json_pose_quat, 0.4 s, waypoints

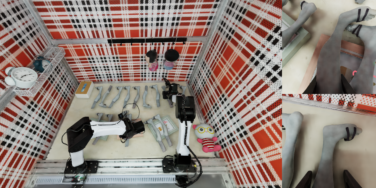R 588 -308 16, 72 15 -67, 21 -98 0, 54. L 234 56 50, 51 32 -80, 44 -90 -8, 30. Camera -128 -83 876, 64 1 -77, -1 -100 -2
{"right": {"position": [0.588, -0.308, 0.016], "rotation": [0.042, -0.909, -0.096, -0.403], "gripper": 0.054}, "left": {"position": [0.234, 0.056, 0.050], "rotation": [0.108, -0.927, -0.201, -0.298], "gripper": 0.030}}

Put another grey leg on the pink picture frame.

{"right": {"position": [0.590, -0.307, 0.019], "rotation": [0.044, -0.907, -0.098, -0.406]}, "left": {"position": [0.237, 0.065, 0.046], "rotation": [0.131, -0.919, -0.199, -0.313], "gripper": 0.019}}
